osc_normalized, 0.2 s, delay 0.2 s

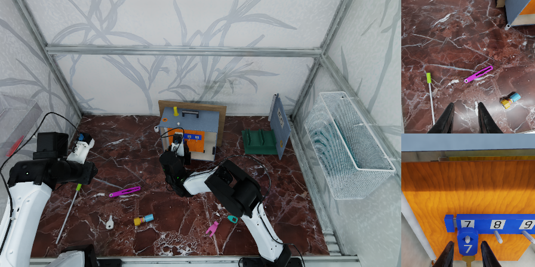R 451 18 138, 99 -11 -13, -12 -99 -1, 30. L 254 305 238, 53 -9 -84, -19 -98 -1, 29. Camera -151 -43 902, 65 -2 -76, -1 -100 2

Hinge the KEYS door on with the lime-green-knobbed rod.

[-0.081, 0.014, 0.005, 0.023, -0.004, -0.011, 0.36, 0.047, 0.082, -0.076, 0.060, 0.082, 0.055, 0.38]
